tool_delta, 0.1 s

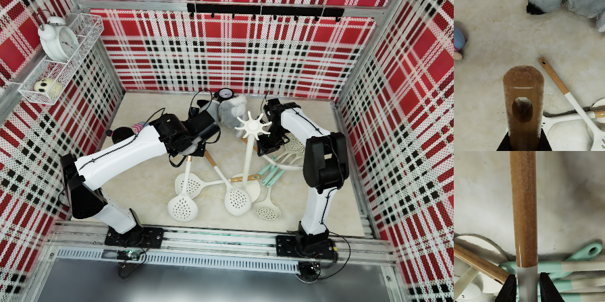R 151 796 528, -24 97 -3, 87 23 44, 20. L -117 654 465, -5 83 56, 99 13 -9, 20. Camera 885, 1 83 56, 100 -1 0

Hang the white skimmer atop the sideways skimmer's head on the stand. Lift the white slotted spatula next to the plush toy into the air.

R524523448495518506480 L509514450489520499480
